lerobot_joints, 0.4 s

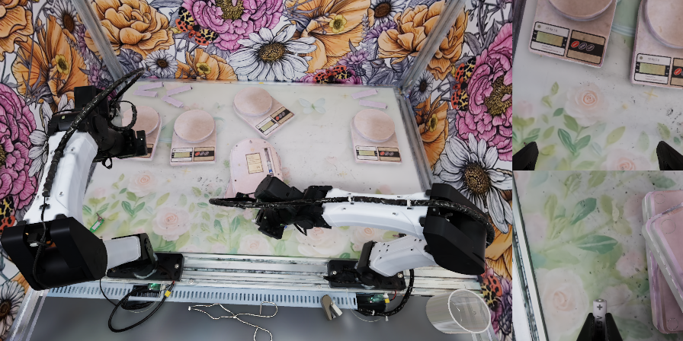R joints 66 79 42 -23 -4 -9, 121 -7 79, 14 48 -86, 97 -25 2, 9. L joints 12 69 64 -60 0 1, 266 362 194, 40 8 -91, 21 -98 0, 93. Camera -167 -12 842, 51 2 -86, 4 -100 0
{"right_j1.pos": 65.9, "right_j2.pos": 78.8, "right_j3.pos": 41.5, "right_j4.pos": -23.2, "right_j5.pos": -4.1, "right_j6.pos": -8.6, "right_grip.pos": 10, "left_j1.pos": 12.3, "left_j2.pos": 69.3, "left_j3.pos": 63.9, "left_j4.pos": -60.3, "left_j5.pos": 0.3, "left_j6.pos": 0.6, "left_grip.pos": 100}

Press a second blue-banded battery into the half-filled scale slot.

{"right_j1.pos": 58.6, "right_j2.pos": 77.3, "right_j3.pos": 54.7, "right_j4.pos": -30.0, "right_j5.pos": 4.8, "right_j6.pos": 1.2, "right_grip.pos": 0, "left_j1.pos": 12.3, "left_j2.pos": 69.3, "left_j3.pos": 63.9, "left_j4.pos": -60.3, "left_j5.pos": 0.3, "left_j6.pos": 0.6, "left_grip.pos": 100}
